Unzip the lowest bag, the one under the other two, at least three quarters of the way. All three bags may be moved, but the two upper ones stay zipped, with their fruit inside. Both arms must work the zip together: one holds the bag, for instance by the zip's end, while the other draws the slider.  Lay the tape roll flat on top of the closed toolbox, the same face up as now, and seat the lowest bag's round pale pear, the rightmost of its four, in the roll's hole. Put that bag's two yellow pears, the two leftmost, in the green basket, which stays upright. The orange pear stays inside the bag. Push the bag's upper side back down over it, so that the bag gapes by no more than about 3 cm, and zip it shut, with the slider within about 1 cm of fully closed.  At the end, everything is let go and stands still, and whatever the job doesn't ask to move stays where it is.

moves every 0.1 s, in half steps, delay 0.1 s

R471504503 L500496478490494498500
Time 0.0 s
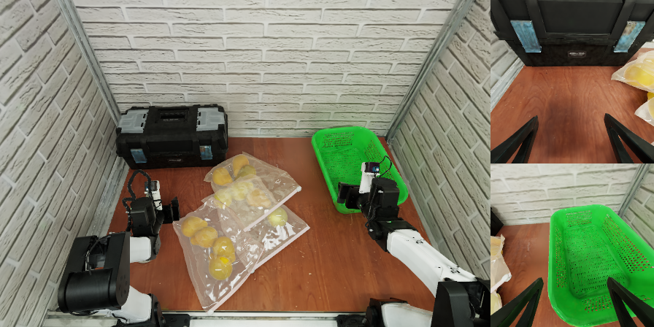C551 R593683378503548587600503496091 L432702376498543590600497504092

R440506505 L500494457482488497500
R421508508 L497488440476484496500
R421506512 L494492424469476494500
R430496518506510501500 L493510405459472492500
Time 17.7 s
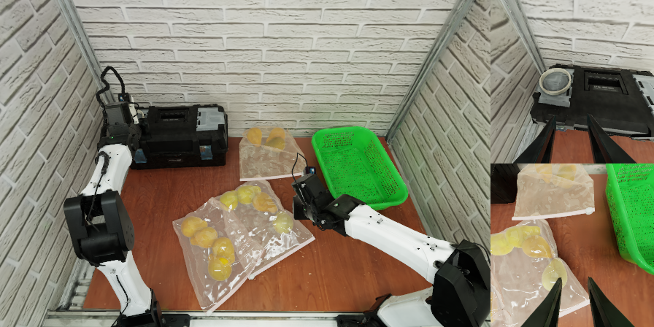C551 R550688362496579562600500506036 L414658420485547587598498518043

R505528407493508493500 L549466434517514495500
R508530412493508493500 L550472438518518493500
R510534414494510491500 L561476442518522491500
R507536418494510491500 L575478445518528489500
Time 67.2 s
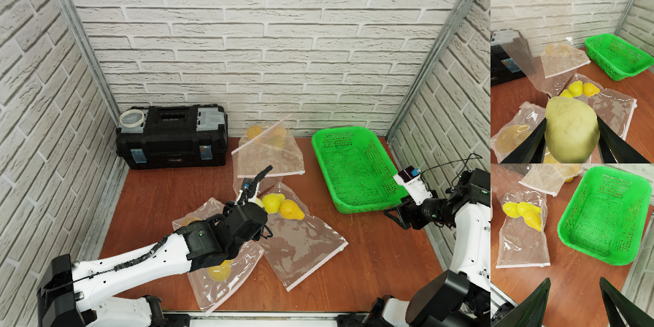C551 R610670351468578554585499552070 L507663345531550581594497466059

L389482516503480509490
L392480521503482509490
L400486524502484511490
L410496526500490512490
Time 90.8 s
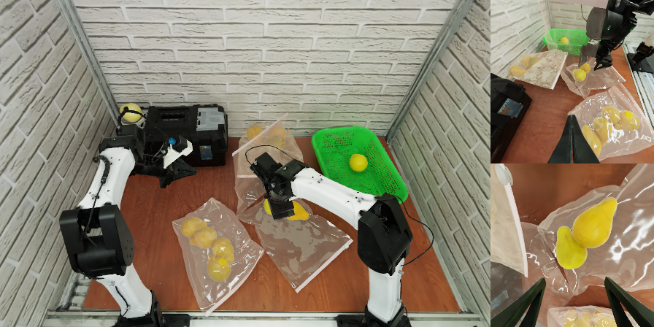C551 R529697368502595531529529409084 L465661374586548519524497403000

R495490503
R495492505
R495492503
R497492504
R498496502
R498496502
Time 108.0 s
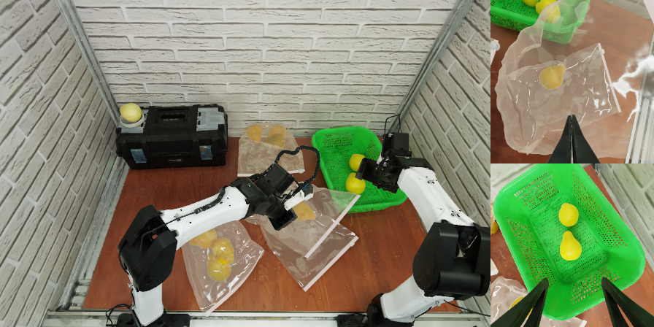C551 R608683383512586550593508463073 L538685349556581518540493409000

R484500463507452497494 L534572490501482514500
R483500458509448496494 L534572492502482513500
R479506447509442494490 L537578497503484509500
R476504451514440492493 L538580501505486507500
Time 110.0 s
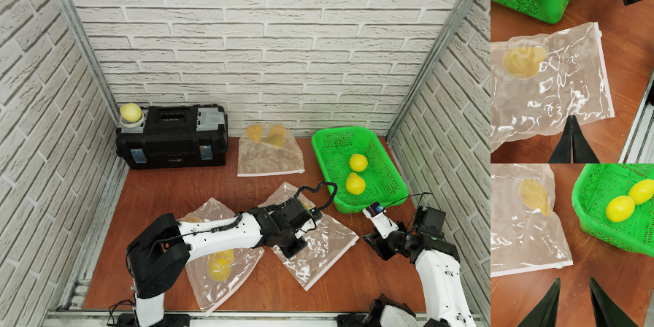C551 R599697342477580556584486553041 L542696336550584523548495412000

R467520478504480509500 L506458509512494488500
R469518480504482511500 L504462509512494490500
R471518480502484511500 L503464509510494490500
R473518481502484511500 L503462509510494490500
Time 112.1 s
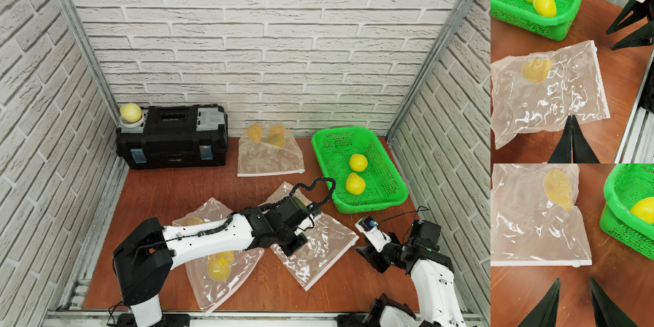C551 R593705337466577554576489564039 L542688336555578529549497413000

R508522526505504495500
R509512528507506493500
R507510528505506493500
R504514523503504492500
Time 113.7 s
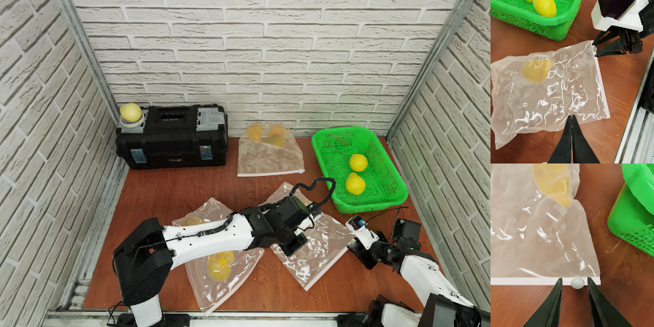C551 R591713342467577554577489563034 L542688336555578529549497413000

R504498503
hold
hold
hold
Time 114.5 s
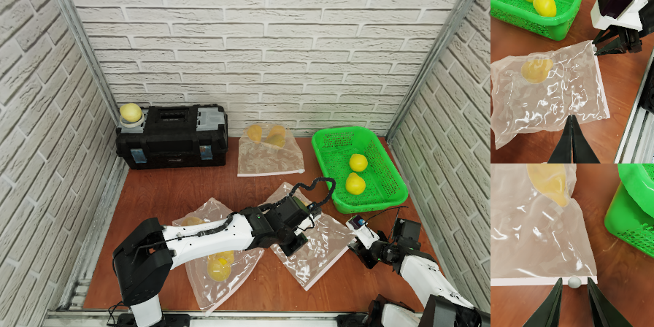C551 R591713343469577555578487562034 L542688336555578529549497413000

R498498502500498500488 L481490494494492489514
R497498504500498500488 L464482487486484477508
R499498504500498500472 L447470480480480466507
R499498504500500500478 L450450483478476455500
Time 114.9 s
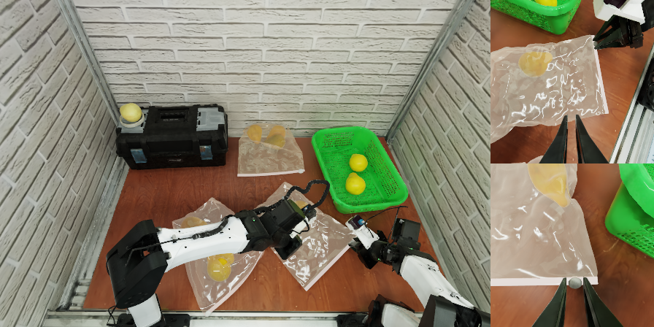C551 R591713343469577555577487562019 L537690333555579527552492415009

R501498504500500500485 L457440488479474449507
R501498504500500500485 L462444485479474449506
R495470505498502502485 L462450483476476451509
R489440506497502504490 L460454483474476451506
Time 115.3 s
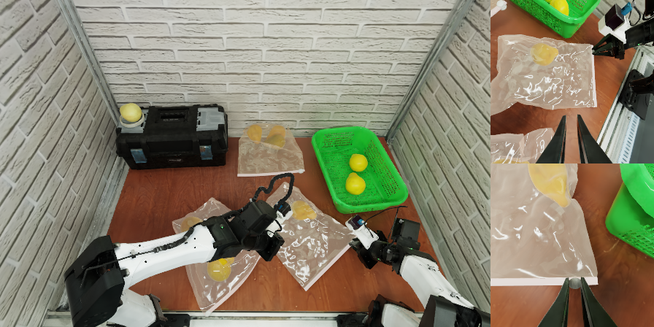C551 R591713343468578555577487562016 L526684330566570528560473425015

R485414505495504505490 L460452485474476451508
R483404503495506507490 L459452482476476451506
R479412492488508510490 L459450482476476451508
R476422486484508509490 L459450482476476451506
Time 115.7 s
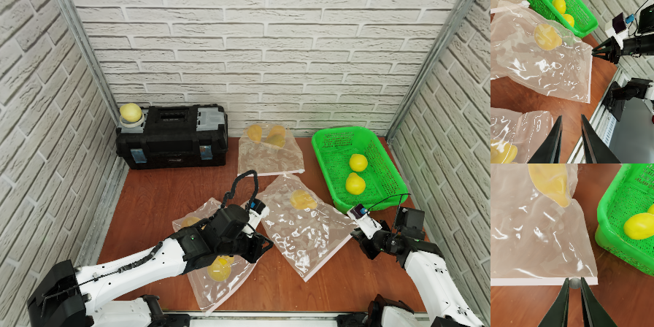C551 R589700346468576557577486562016 L517679327576558530562451438026

R483450483484506507490 L475462491482484464500
R478452486486506508490 L479466492482484464506
R472450487486508508490 L477468492481484462505
R456440494488508508490 L472474489477480459508
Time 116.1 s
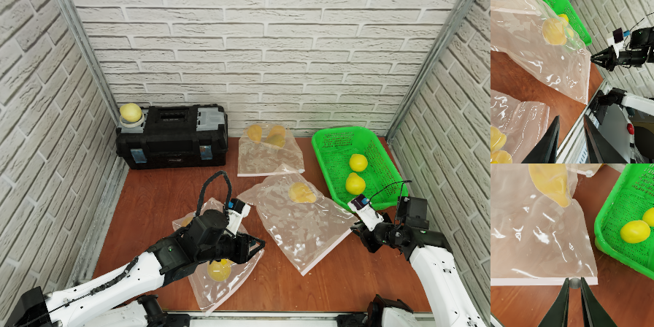C551 R585690345466578553579492561016 L511674325581548533558435451034

R451436499493508507490 L475470491478478455506
R451450499493510505490 L489472496479480458507
R459464501493512505490 L496480499482482462505
R467472502493514503490 L499480504486484467500
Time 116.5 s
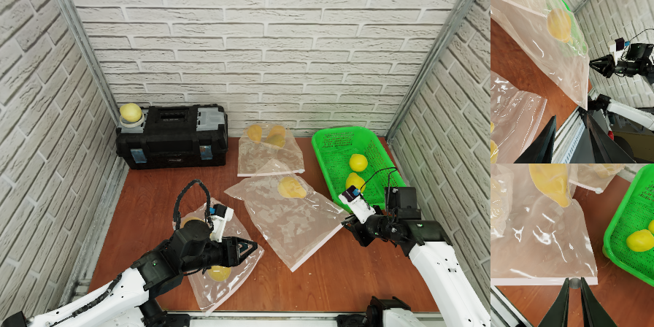C551 R576682345463579550578497563016 L506673323585538537550421465043

R477476506495514503490 L501478504491486472500
R490480508498512502490 L501480506488484467500
R501486508500510500490 L503484507487478461500
R505488507502508500490 L505492507482474456509
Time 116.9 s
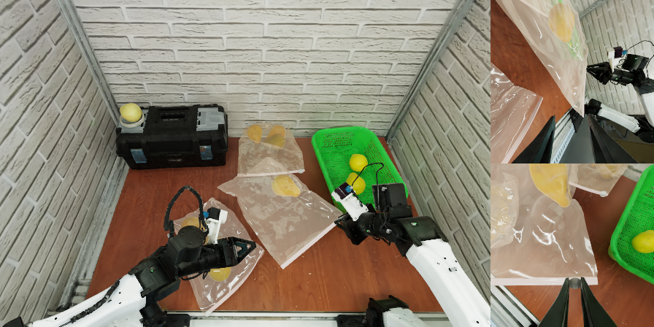C551 R571680345464580549580499560016 L505673322586531540542412476044

R503488507 L508488510480472454509
R503488507 L509480516481468450509
R501488506 L511474520483468448505
R501488506 L509474520483466446507
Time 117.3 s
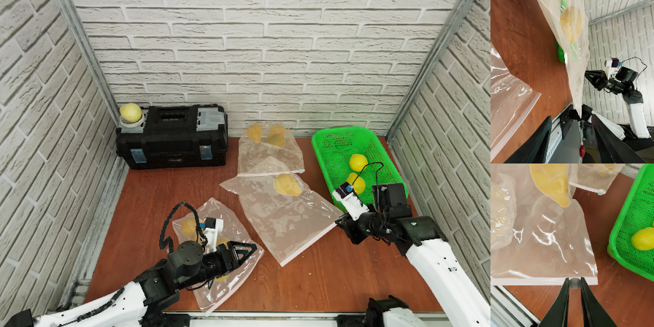C551 R572680345465580549581500558016 L506677321586522546529405491056

R501490506 L506476521481464448500
R501492504 L500468520489472457500
R500496502 L496456522496478465500
L492456519503486474500
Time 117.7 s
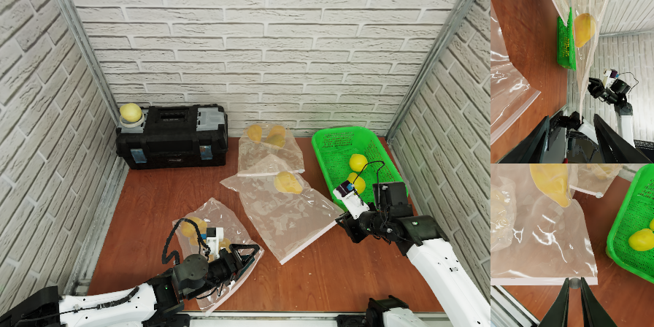C551 R572679346466579550582499558016 L508680321583515554515401505061

L494464513504490480500
L495478507504494489500
L495484505504494491500
L497490504503496494500
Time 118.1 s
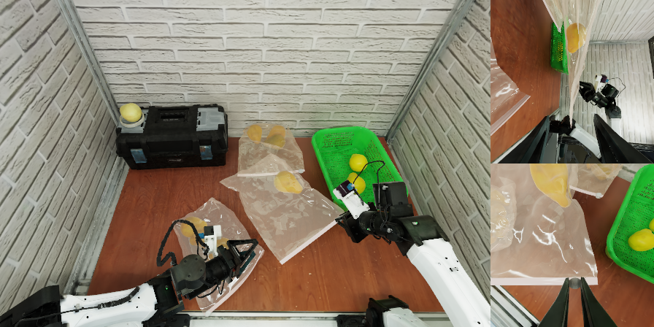C551 R572679346466579550582499558016 L508676323581509558507400505061

L498494502
hold
hold
hold
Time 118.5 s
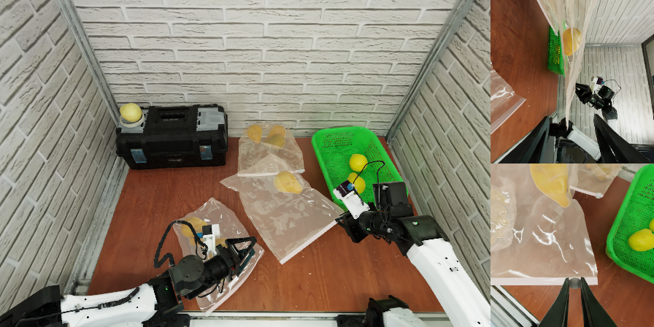C551 R572679346466579550582499558016 L507675324580506560505400504061

hold
L524508514502500498500
L543510530503498496500
L544508528
L544484528508498489500
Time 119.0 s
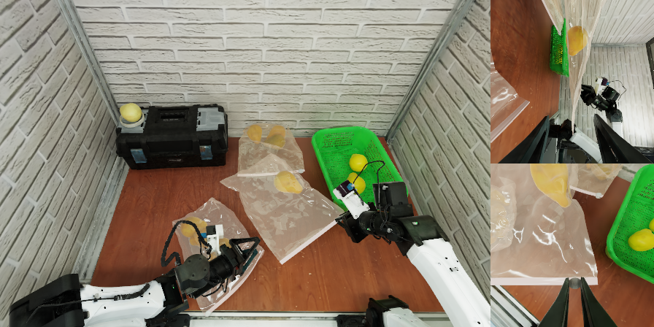C551 R572679346466579550582499558016 L510681325580511560509401506061

L543442530514498476500
L546444535514496476500
L535456529511496482500
L528462525511498486495
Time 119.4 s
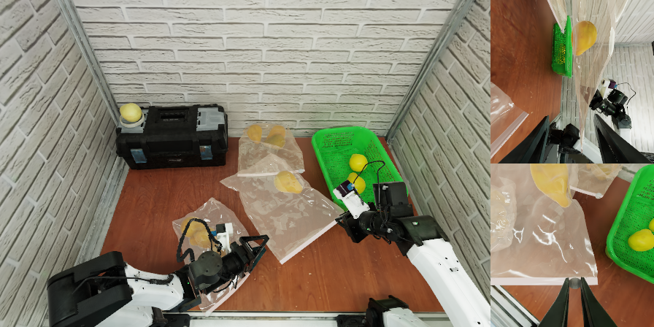C551 R572679346466579550582499558016 L516682328580508560507400505061

L524464523508498489495
L524470523507498493492
L525478521505500495495
L523484520
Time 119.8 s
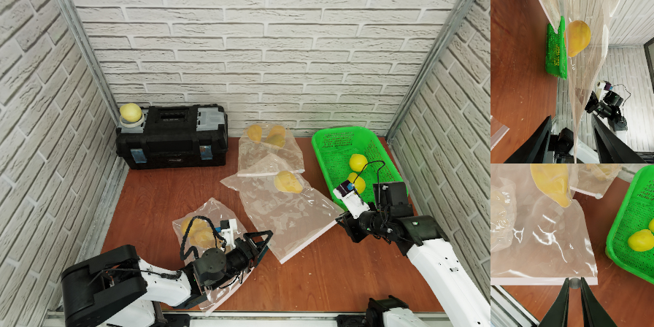C551 R572679346466579550582499558016 L519679331579503561502400503054

L523490518
L518486513504500499495
L515486509504502499495
L511486506504502499492
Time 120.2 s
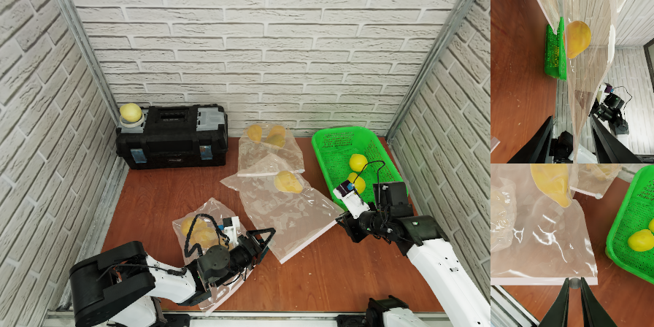C551 R572679346466579550582499558016 L521679333579503562502400503049

L511488506504502499492
L511488506504502499492
L511488506504502499492
L509490506502500498492
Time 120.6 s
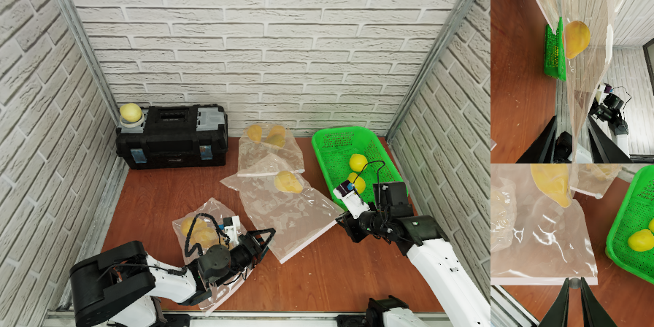C551 R572679346466579550582499558016 L521679333578503562502400502038

L506496503502502500492
L502500500502502500492
L502502498500502500492
L502502498500500500492
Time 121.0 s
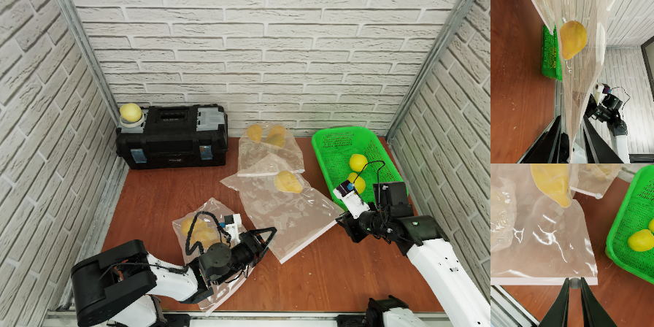C551 R572679346466579550582499558016 L522678334579501562501400501026

L500500498500500500492
L500500498500500500492
L500502498500500502492
L500502498500500502492
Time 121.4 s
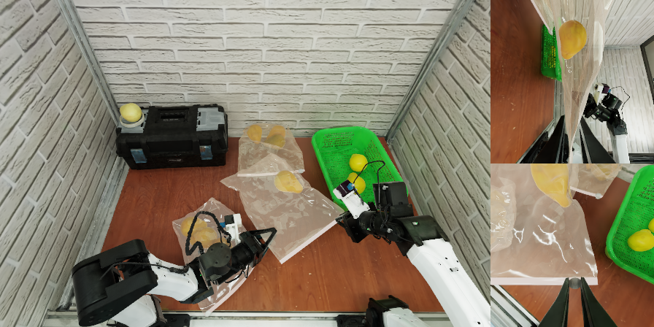C551 R572679346466579550582499558016 L522677334579501562501400501018

L500502500500500502492
L500502500500500502506
R475500483
R452502465
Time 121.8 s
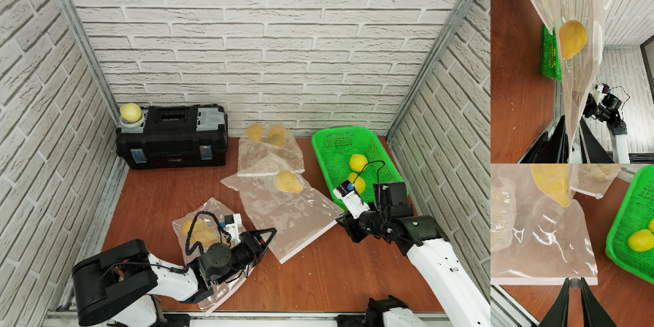C551 R572678346466579550582499558016 L522677334579501562501400501017

R457502468
R454506463 L500506498
R446510460 L498508498
R455512465 L498510498
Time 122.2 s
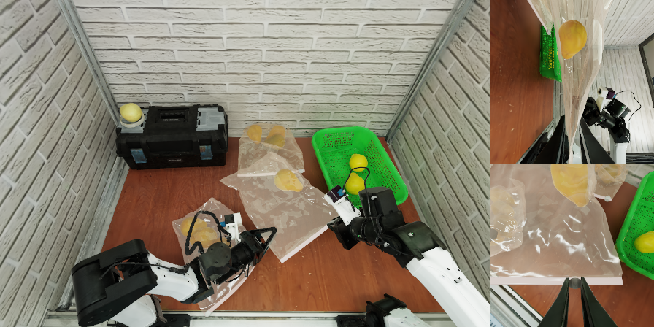C551 R564677340466579551581497559016 L522677334578500562500400499017

R454510465 L498508500
R448510462 L498508500
R459510468 L498508500
R457510468 L500508498
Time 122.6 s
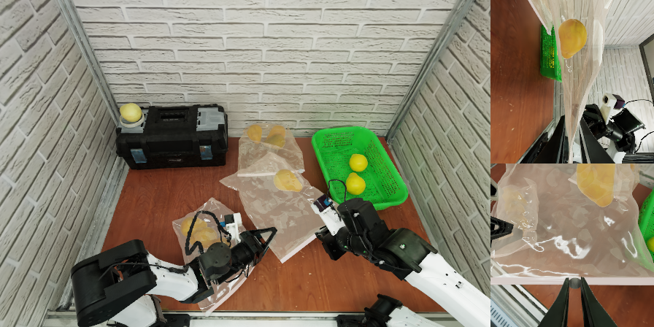C551 R554678334465579551580498559016 L522677334579500562500400500017

R450510464 L498508500
R458508472 L498508500
R454506471 L498506500
R451502469501506496490
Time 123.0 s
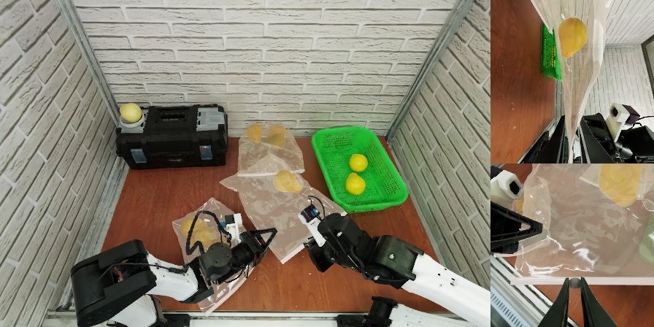C551 R546679327464579550580499560016 L522677334579502561502400501017

R460500476
R456498474503506496490
R453498469503506496490
R462498477503506496490 L498496500
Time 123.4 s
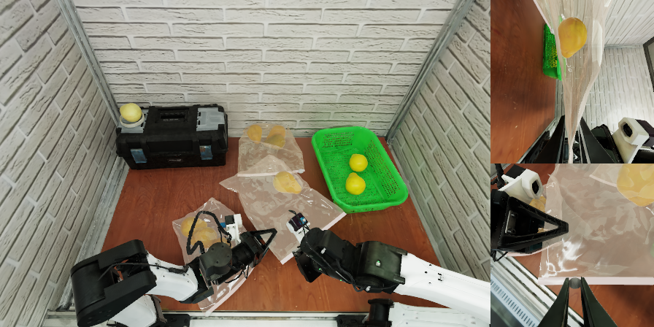C551 R537679321464579549580500560016 L522678334579503561502400502017

R468498484503506496490 L500496500
R474498487505506497490 L500494500
R477496490505506495490 L500494500
R483496495505506495490 L500494500
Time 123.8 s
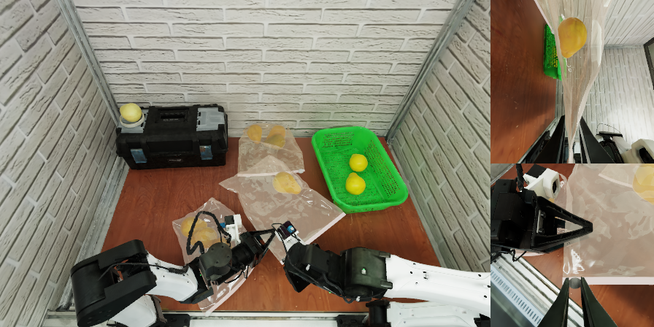C551 R531679316464580549580500560016 L522678334579503561503400502017

R495496503505506495490 L502496500501500496523
R497496504505502497490 L502498502501500496523
R499496506 L502502502501500496535
R503498509505502497490 L500502500501500496523
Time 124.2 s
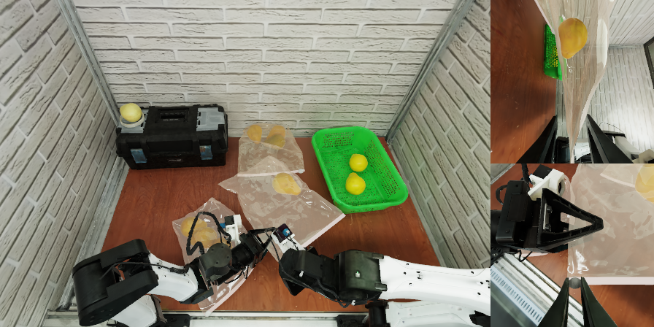C551 R529679315465580549581499559016 L522679334579503561502400501044

R503496509505502497490 L500502500501500496526
R503496509505502497490 L500500500500500498515
R503496507505502497490 L479498484500500498507
R503498507505502497490 L461498470
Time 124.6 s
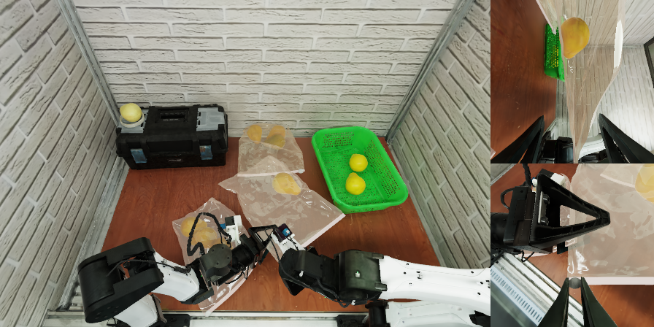C551 R529679315465580549581499559016 L522680334579503561502400502075

R503500507 L460494472
R503500505 L466482475503498494500
L471484480
L469492478
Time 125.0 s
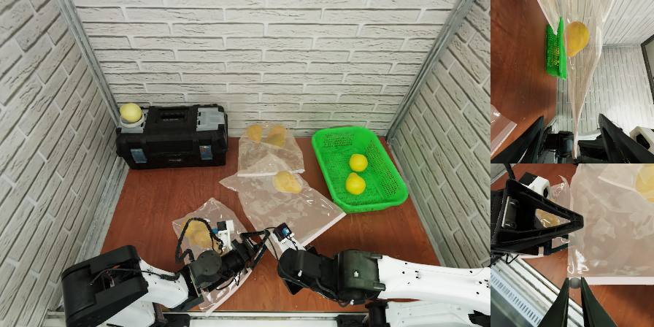C551 R529679316466579551581498558016 L516680329579502561501400501075

L470496484
R502502498 L478500488
L479506490
L481508491
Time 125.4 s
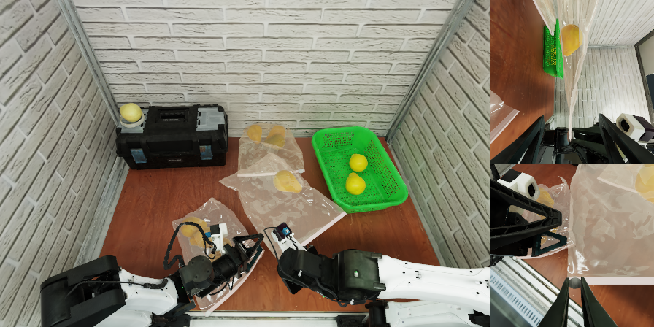C551 R529679316466579551581497558016 L512677326579499561499400500075

L481508491
L483508491
L485508493
L491510496
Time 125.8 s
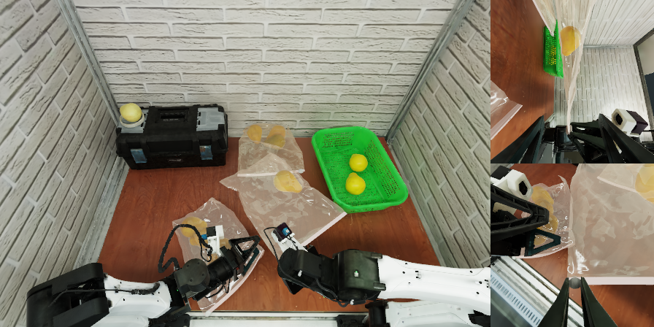C551 R529679316466579551581497558016 L510677325579499561499400499075

L494510499
L496510499
L496508499
L496506499
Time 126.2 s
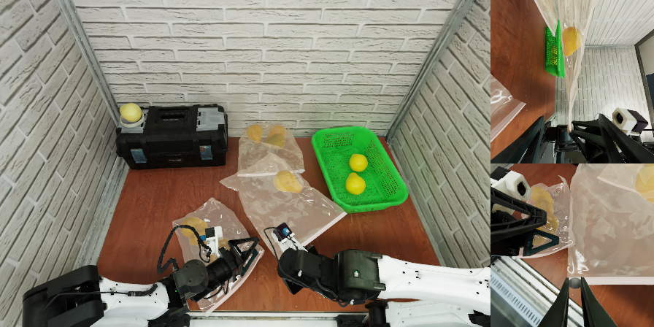C551 R529679316466579551581497558016 L509677324579500561500400500075

L496506499
L498504502
hold
hold
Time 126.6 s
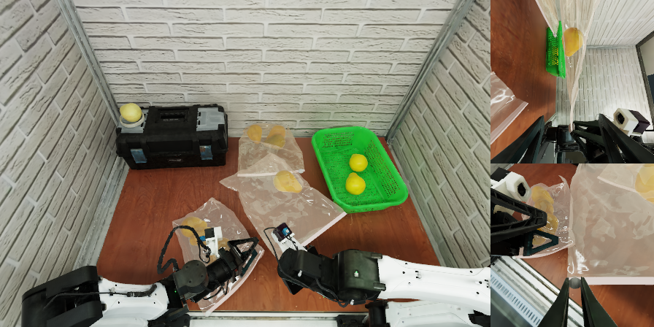C551 R529679316466579551581497558016 L509678324579501562501400500075

hold
hold
hold
R513526494501500496490 L495486505504502511500
R529552487503502492490 L492472511508502524500
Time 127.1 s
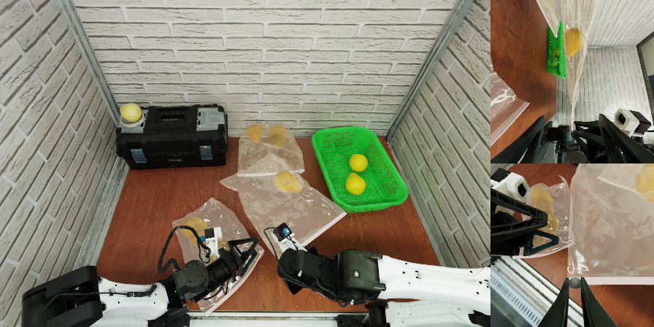C551 R529679316466579551581497558016 L508679324578502562502400501075

R533560488504502491490 L494468509508502526500
R541570487504504491490 L500472512508504536495
R540566491507506495490 L498498512506506548495
R532556492507506497490 L496510509504506545500
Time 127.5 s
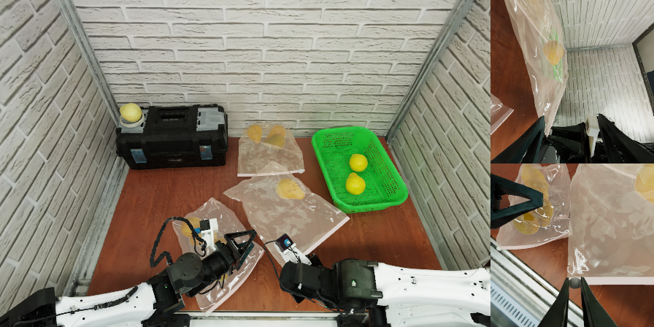C551 R534688313471581551579490560016 L507669326577503563508400495072

R532560494507506497490 L495498507507508548495
R529562495507508497490 L494486509509508550495
R530576493506508499490 L489470514513506553494
R528578493504506501490 L485464514515506553500
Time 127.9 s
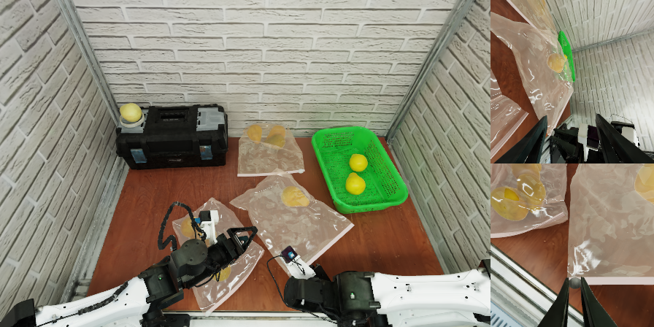C551 R539698311475581554578485560016 L506667329575518563530405491066

R517574497503508505490 L484470511514508555495
R508570499503508507490 L481474513512508557500
R502560500503506509490 L486490510508506544500
R502554500503506509490 L491502503503506529500
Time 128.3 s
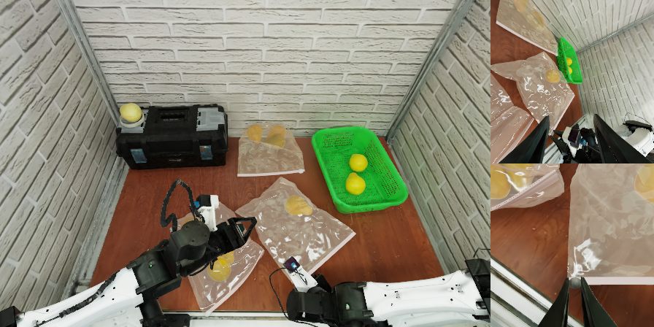C551 R542709309477581554578482559016 L504658331571528564549415483061

R500540502503506509490 L494518497499504518500
R499534504501506506490 L498514498498504512500
R501530504501506506490
R505530505501504504490 L504494503
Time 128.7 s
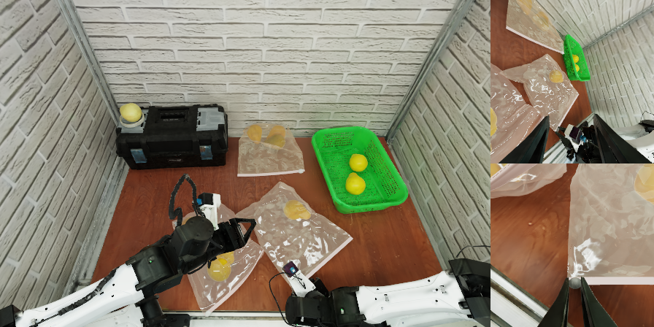C551 R541715309475580555579484559016 L503661331569536563558420483060

R511526504502504502519 L504490503
R514520503500504500519 L504488503
R516516503500504498516 L502488500
R516516503 L502492500
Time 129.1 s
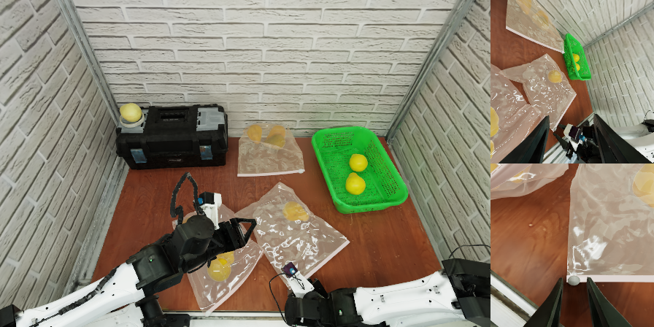C551 R540717309473579555580485559034 L503660331569537562559421482060

R518516503
R518516501
R521484496
R520452491
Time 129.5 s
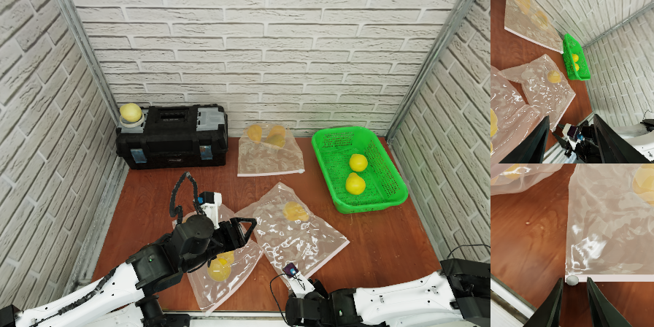C551 R542718309475579556580485558034 L503660331569536562558421481060

R519422497495500503506
R515406507491500506506
R520416512487498502500
R525436509485494495506
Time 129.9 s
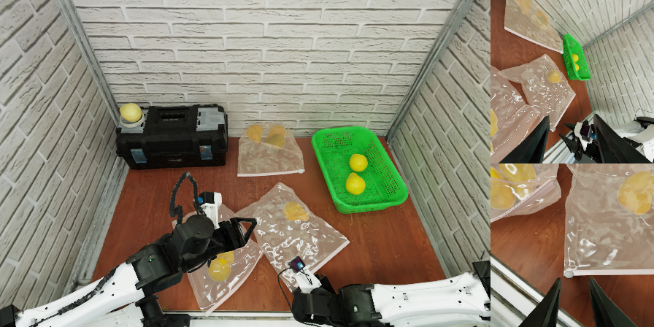C551 R543706310470578556582491556039 L503660331569536562558421481060

R522454500485490491506
R517464495485488493500
R511466494487488496500
R505468493488490500500
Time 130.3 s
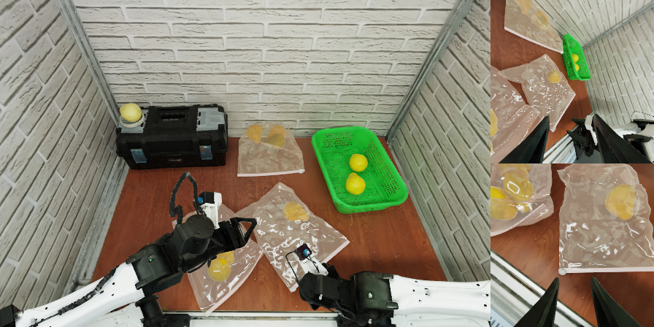C551 R546698313472580552582492556045 L503660331569536562558421481060

R501470492490490500500
R499472492491490503500
R499472494491492503500
R499472496491492504500
